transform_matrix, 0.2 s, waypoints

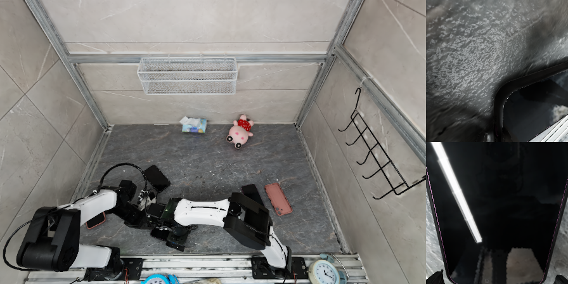R 112 57 26, -1 -2 -100, 95 -31 -1, 80. L 148 200 18, -19 -51 -84, -24 -81 54, 13. Camera -117 -57 888, 64 -1 -77, -1 -100 0
right matrix: 0.307 0.952 -0.014 0.112 0.951 -0.307 -0.019 0.057 -0.022 -0.007 -1.000 0.026; gripper: 0.080
left matrix: 0.953 -0.237 -0.186 0.148 -0.300 -0.806 -0.510 0.200 -0.029 0.542 -0.840 0.018; gripper: 0.013

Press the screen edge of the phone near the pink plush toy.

right gripper: 0.081
left matrix: 0.955 -0.231 -0.184 0.146 -0.294 -0.808 -0.511 0.200 -0.031 0.542 -0.840 0.023; gripper: 0.012
